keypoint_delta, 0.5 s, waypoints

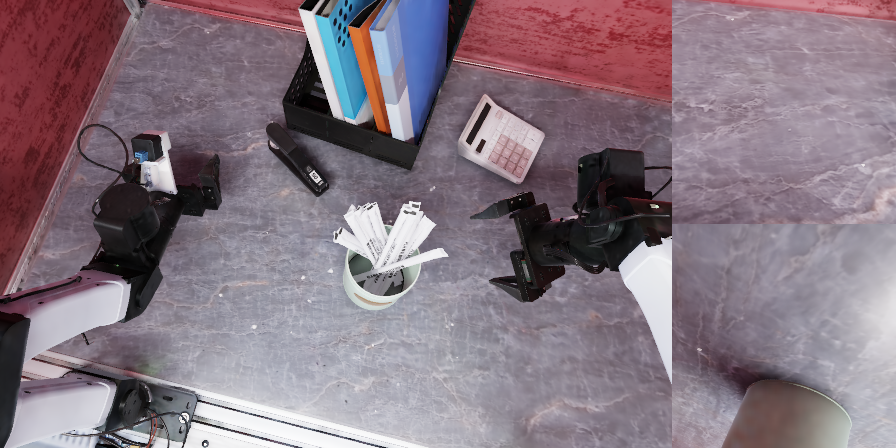R 236 628 154, -48 86 14, 28 31 -91, 97. L -243 654 310, 15 34 93, 99 -7 -13, 97. Camera 745, 1 96 29, 100 -1 0

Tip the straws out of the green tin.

R498511501462480476416430456
